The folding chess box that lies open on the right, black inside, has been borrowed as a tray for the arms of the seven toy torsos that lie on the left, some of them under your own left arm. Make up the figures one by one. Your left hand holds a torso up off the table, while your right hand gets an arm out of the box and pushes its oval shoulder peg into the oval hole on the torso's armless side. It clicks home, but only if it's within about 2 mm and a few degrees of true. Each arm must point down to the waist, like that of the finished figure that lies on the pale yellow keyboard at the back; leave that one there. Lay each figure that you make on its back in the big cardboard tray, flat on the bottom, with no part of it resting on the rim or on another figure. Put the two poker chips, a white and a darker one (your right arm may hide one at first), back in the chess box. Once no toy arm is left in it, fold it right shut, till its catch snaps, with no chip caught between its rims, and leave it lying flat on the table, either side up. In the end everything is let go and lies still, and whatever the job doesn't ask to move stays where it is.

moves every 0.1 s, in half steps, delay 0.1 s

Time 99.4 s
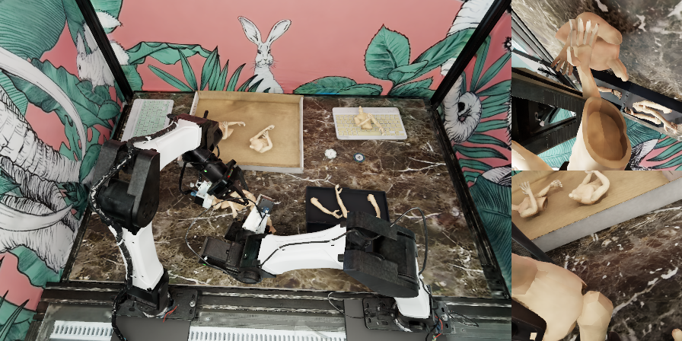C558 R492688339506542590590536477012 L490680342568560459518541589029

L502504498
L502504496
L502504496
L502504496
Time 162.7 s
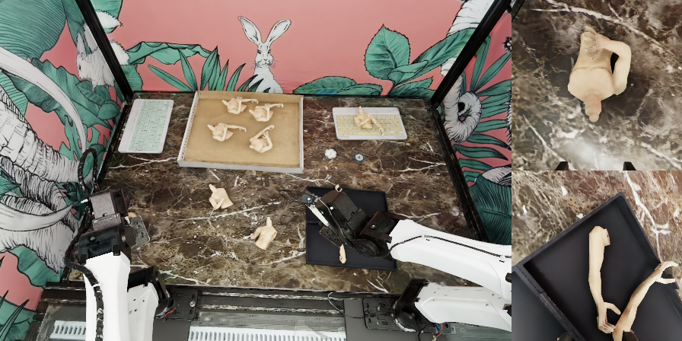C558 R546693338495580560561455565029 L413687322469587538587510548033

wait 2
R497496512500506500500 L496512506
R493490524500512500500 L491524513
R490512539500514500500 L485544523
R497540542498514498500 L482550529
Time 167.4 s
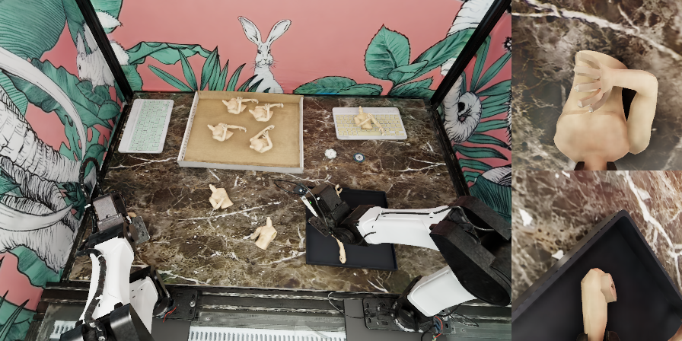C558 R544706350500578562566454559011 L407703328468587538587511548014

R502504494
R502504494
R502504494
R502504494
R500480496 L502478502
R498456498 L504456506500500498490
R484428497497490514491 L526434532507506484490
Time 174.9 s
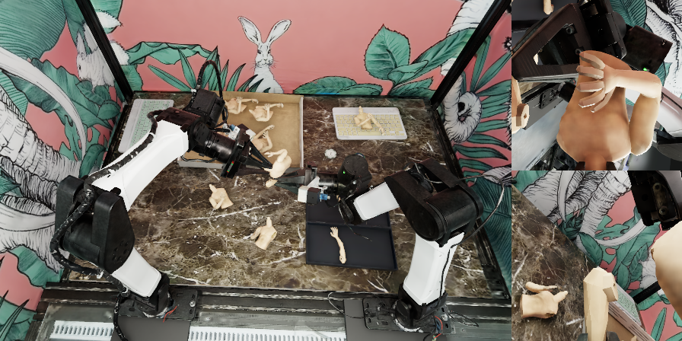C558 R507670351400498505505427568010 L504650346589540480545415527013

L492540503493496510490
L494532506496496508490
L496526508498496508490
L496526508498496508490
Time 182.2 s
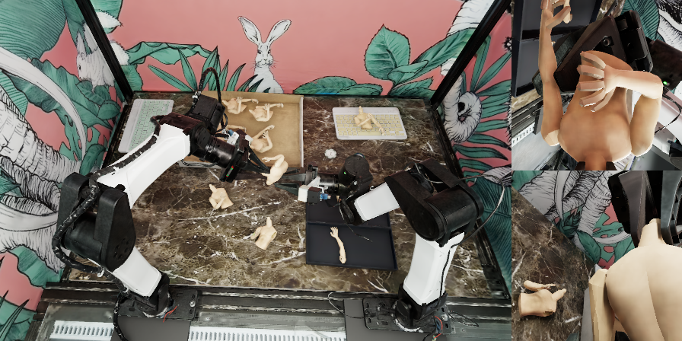C558 R508670351400498507506427568021 L503655347588544482548417528013

L500506496
L500506496
L498506498
L498504498
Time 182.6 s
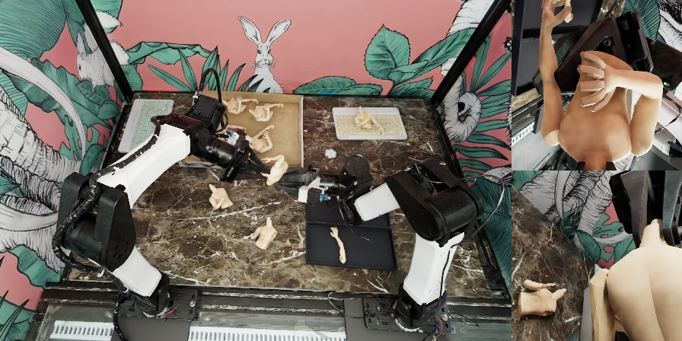C558 R508670351400498507506427568021 L503655347587545481548417529013

L498504498
L498504498
L498504498
L500504498
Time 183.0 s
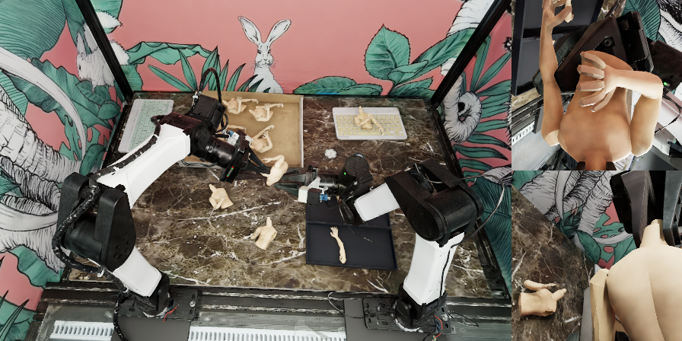C558 R508670351400498507506427568021 L503656346587545481549418529013

L500504498
L500504498
L500504498
R502500500 L500504498
R504500500 L500504498
R512500499 L500504498
R522500497
R536498498 L496502500
R550496499 L492500501
R566496500 L474496502
R576498499 L460492503
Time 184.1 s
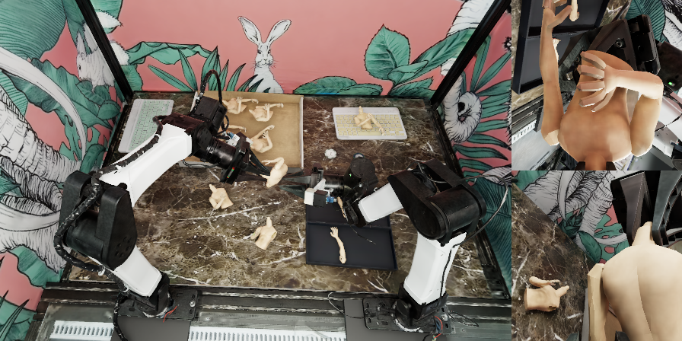C558 R513670351400497507507425566021 L502658346586547480551420532013

R548488507484506499506 L461472520514500493490
R512496507464508496506 L469440546533500484490
R485504523450516497500 L474426568549498483490
R477518545438528496500 L475420587559496482490
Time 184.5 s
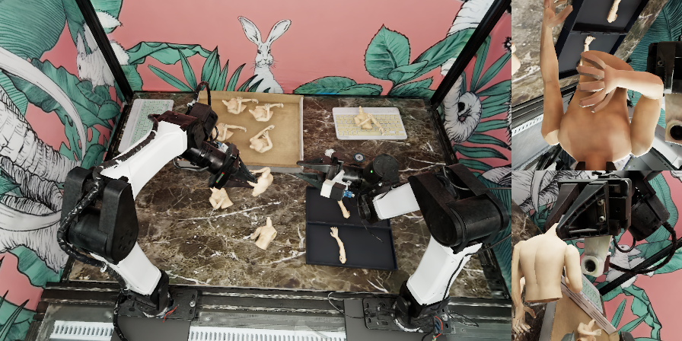C558 R520659354401491515516419557026 L494662345581554478558430541013

R478540563430536496500 L470424594561494486490
R484552571426542495500 L466428598563492488490
R488556571426544497500 L468434600563494492490
R492558570428546497500 L470440602564496496490
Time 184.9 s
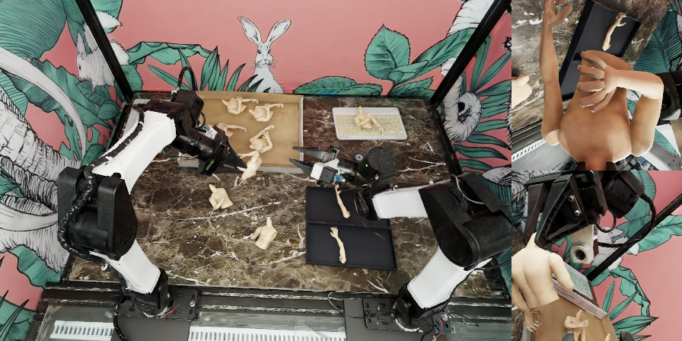C558 R517653361406490532530429564026 L488660355579560490559428535013

R498562566430548496500 L475446609564500500490
R502564562432548496500 L477448611564502502490
R508570557434548494500 L477452615564504504490
R511576553434548494500 L477454615564504506490
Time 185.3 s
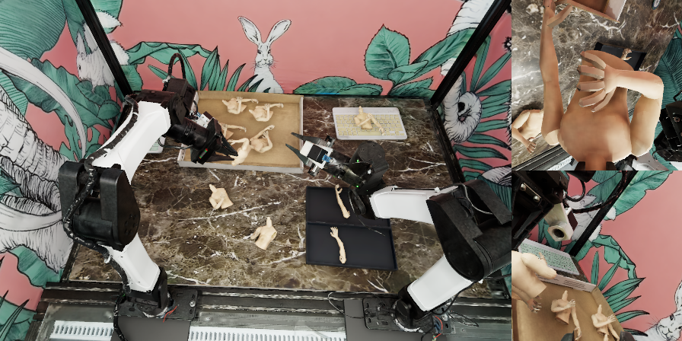C558 R517650370416493555548443567026 L482661365573568499566430528013

R515586545432546492500 L477458617563506510490
R516592537433546490500 L479460619563508512490
R520600529433544488500 L478462621563508512490
R523608521431542486500 L478462623561508512490
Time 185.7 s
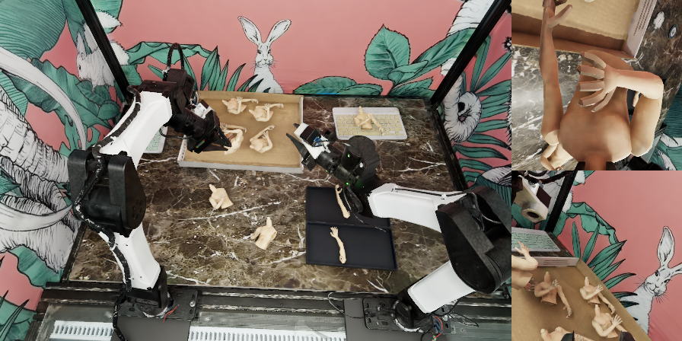C558 R518651377432502573565457563026 L477665376563577506575437520013

R525616514429540486500 L478464625561508514490
R528622506429538484500 L480462629561510514490
R528626494429538482500 L482464629561512516490
R531628486429536480500 L482464631561512516490
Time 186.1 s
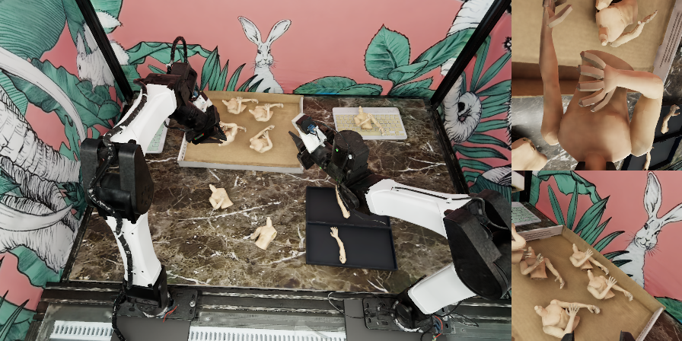C558 R521656381448519583578470555026 L473671386552585511584447513013

R534630474429534478500 L482466629559512518490
R538632466427532475500 L482466629559512518490
R543634457428532473500 L484466629557512518490
R543636449426530471500 L484466631557514518490
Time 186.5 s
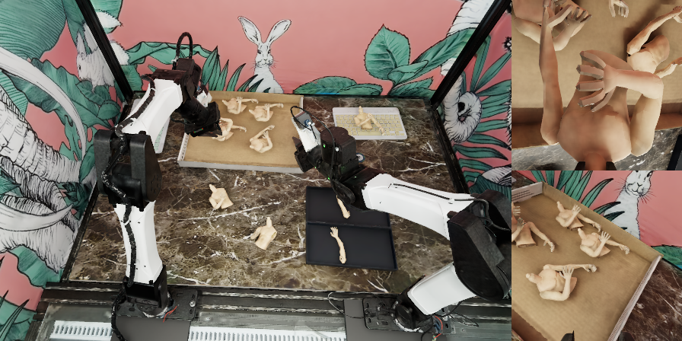C558 R525664381464539585586478546026 L468677396538591516592460506013

R546638437426530469500 L484466631557514518490
R551642429424528467500 L482466631555514519490
R542632437436520472500 L491452610552512509490
R549630429434520470500 L493450610551512511490
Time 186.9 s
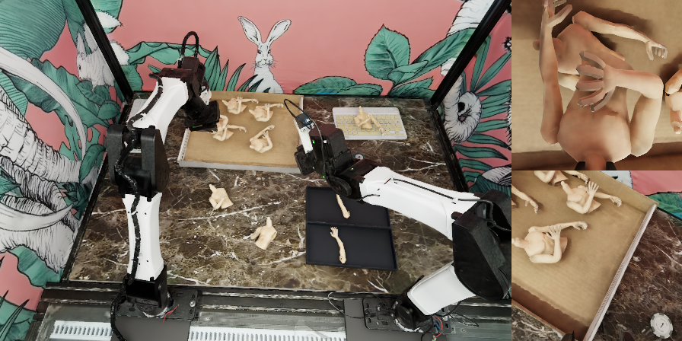C558 R529670378479558579591482537026 L463684406524595521597475501013

R551624421432522468500 L493452610549512513490
R556616411428524463500 L490458624551514517490
R562612404426526461500 L488466626551514519490
R558602411438518466500 L495458604545514511490
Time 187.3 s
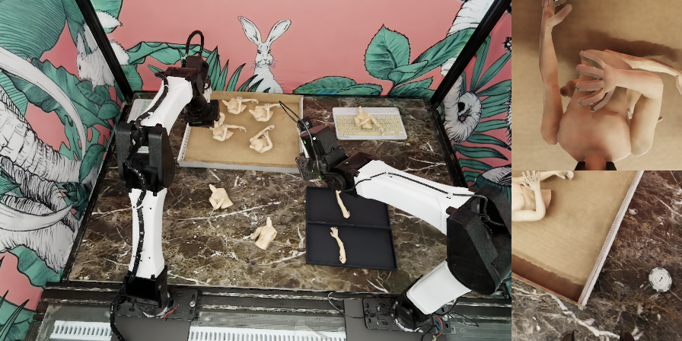C558 R533677374492572569594481530026 L460688414513596525599487496013

R564594404438520464500 L493456604545512511490
R571586398436522460500 L491464608545512515490
R577574391433526454500 L487478613545512519490
R583564385433528452500 L487486615545512521490
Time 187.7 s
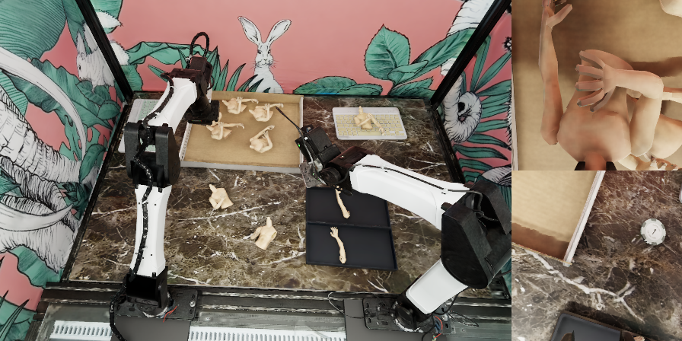C558 R538682367506583556595478523026 L456693420502596529600500493013

R575558394441522456500 L494466602543512513490
R573558398446518459500 L500462594544512507490
R568558406450516461500 L505464586542510501490
R564556410452514461500 L505476582540510499490
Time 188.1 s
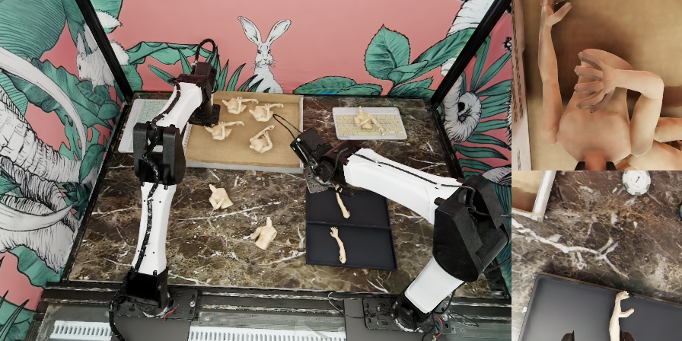C558 R544685360520588543594470516026 L453699425491594532599512490013

R559552418454512463500 L507482577536508496490
R549544427460508469500 L510486569532508494490
R542536437464506474500 L512488561529508492490
R538532442467502476500 L513494555527510492490
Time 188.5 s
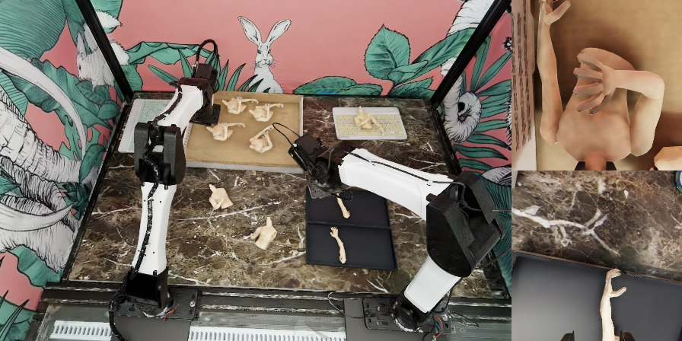C558 R548687357528589536593466513026 L452700428488592538598517491013

R536532444467502478500 L513496551523510489490
R534532444467500478500 L513498545521510489490
R534532444467500478500 L515500541519510489490
R531528448469500480500 L514502539517510489490
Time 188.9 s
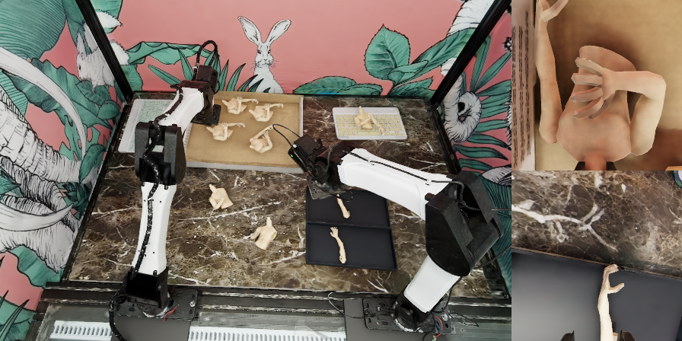C558 R548688356530589534592464513026 L452702430487590541598518491013

R529518454475500482500 L514502535515510489490
R524508461481500487500 L514502531513510489490
R518502469485500491500 L514500531513510489490
R515502477488500493500 L514500529511510489490
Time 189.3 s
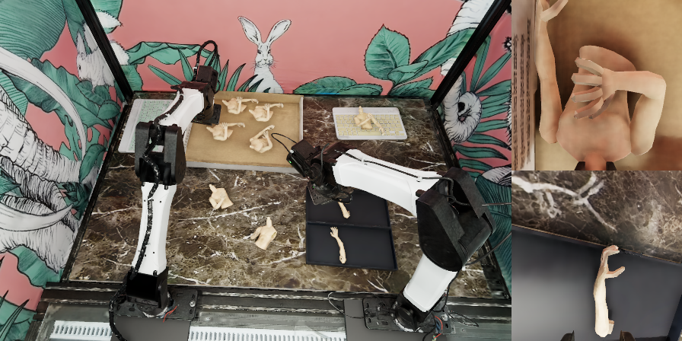C558 R551691352535590527590460516026 L452702431487589543598518492013

R509502485492500496500 L514500529511510489490
R504502492 L514500529511510489490
R502502496 L514500529511510491490
L516500525511508489490
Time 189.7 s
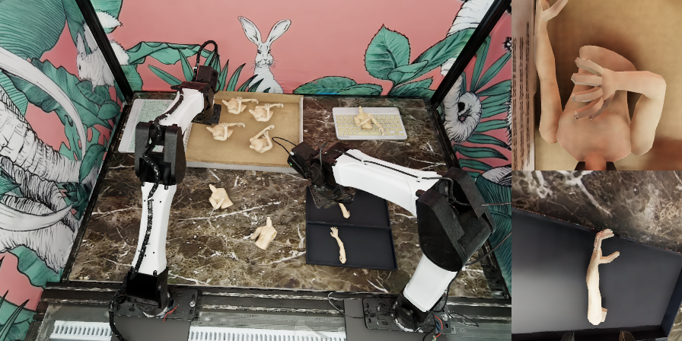C558 R552691350538590524589458517026 L452702432488589544598518490013

L515500521509506491490
L509498515506504492490
L505498508504502496490
L502498504
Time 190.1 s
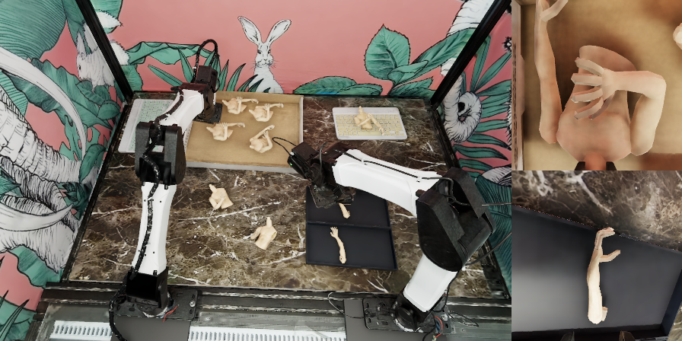C558 R552691349538590523589458518026 L454702434493588547598515488013

hold
hold
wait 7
L498500498500498500514
L498502498500498500514
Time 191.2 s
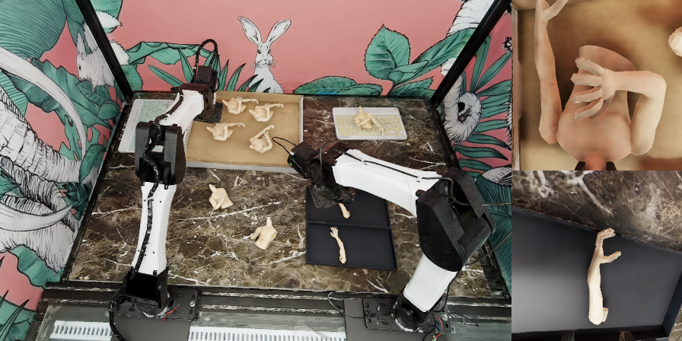C558 R552691350537590524589458517026 L454702435494587548598514487013

L498482500502498500512
L501446510510498499500
L503392512520498497500
L503352508526498496500
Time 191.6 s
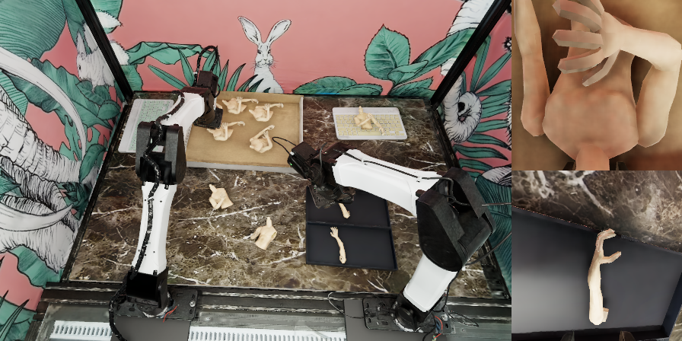C558 R552691350537590524589458517026 L454707432493590543598514486025

L503354510526498496500
L503360518528498496500
L505366514523492489500
L504376498513486485500
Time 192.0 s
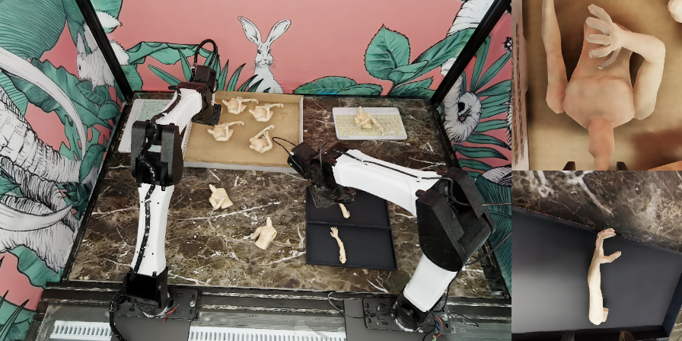C558 R552691350537590523589458518026 L454700430493589545598514487025

L507388476505476478507
L510390467502470474507
L513402455498464472500
L513412447496460470500
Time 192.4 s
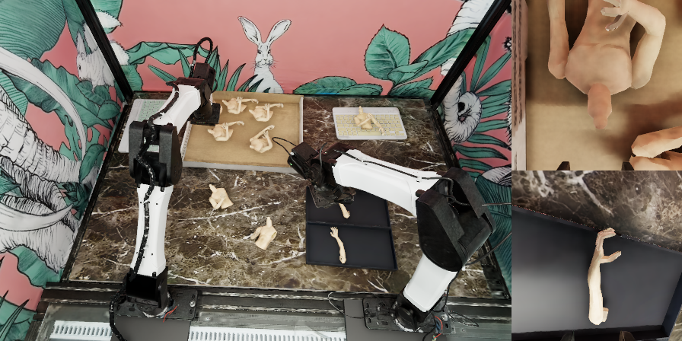C558 R552691350537590523589458518026 L454697424495593536600507496031

L514424441492458471500
L514432437490458473500
L514434439490456475500
L514434437490456475500
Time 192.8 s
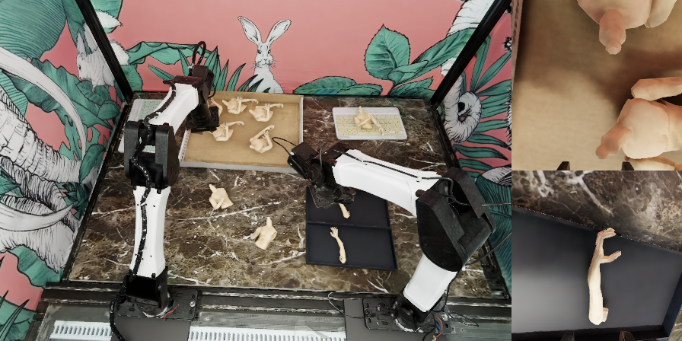C558 R552691350537590523589458518026 L455697413500597523599497515032

L514430439489456477500
L514430439489456479500
L514430441489454481500
L514432437487454483500
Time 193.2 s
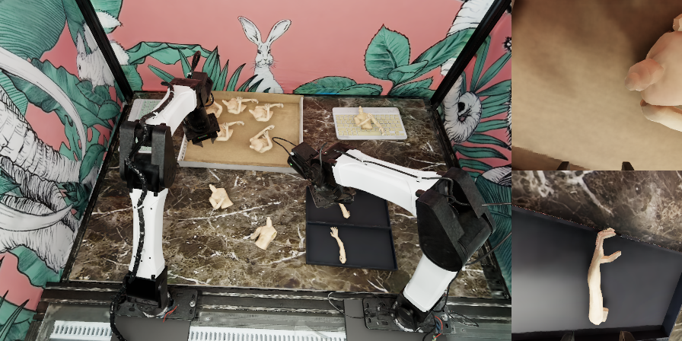C558 R552691350537590523589458518026 L456697402505599509593492536032

L512432437487454485500
L512432435485454487500
L512432433485454489500
L512432433485454491500
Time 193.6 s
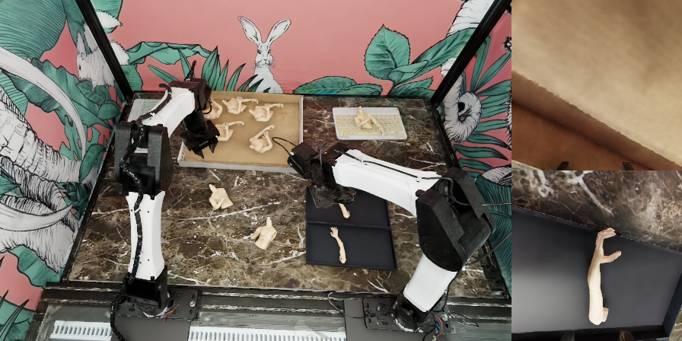C558 R552691350537590523589458518026 L457697390509600496583495556032

L512434431482454493500
L512434435484456495500
L509438454490466495500
L508438460492470498500
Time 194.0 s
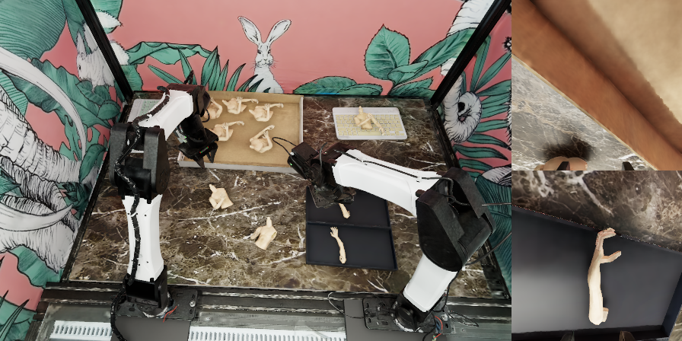C558 R552691350537590523589458518026 L458695379513598484569502572032

L508440466494472498500
L506442464494474500500
L504440466496476500500
L504442474500480500500
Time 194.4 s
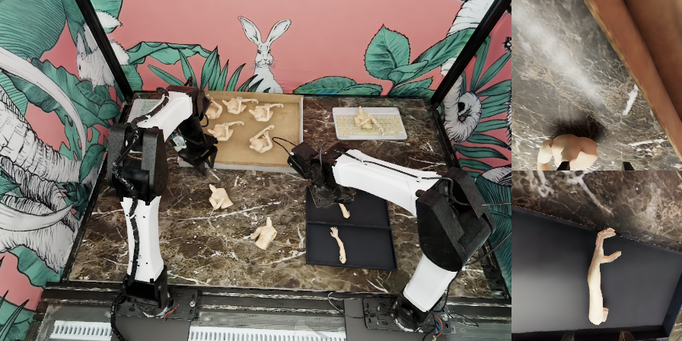C558 R552691350537590523589458518026 L459694374516596477560509580032

L505442478502484498500
L505444480502486498500
L505446480502486500500
L503446480502486500500
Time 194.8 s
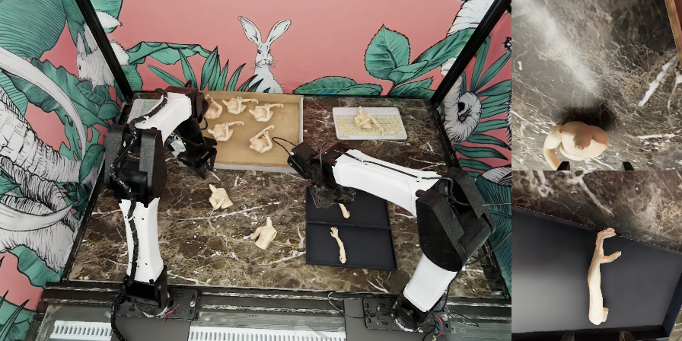C558 R552691350537590523589458518026 L459693370517595474554513583032

L503448484504488500500
L503448490506492498500
L502448494508496499500
L502450498508496499500
